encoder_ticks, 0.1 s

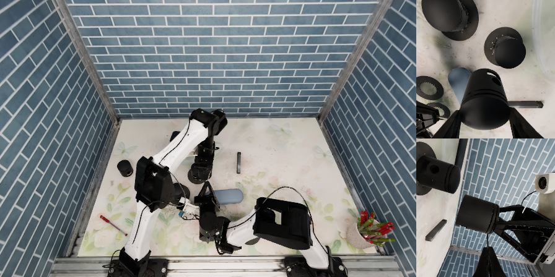R joints 77 123 53 71 76 -111, 259 64 142, 100 0 0, 0 33 94, 2. L joints -35 126 127 -93 0 -118, 337 72 163, -3 2 -100, 99 -12 -3, 56. Camera -130 62 889, 64 0 -77, -1 -100 0
2920,3446,2655,2858,2911,786,2,1649,3478,3487,993,2047,703,56

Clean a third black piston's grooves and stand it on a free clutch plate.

2919,3446,2649,2867,2904,784,0,1650,3475,3483,997,2045,705,15
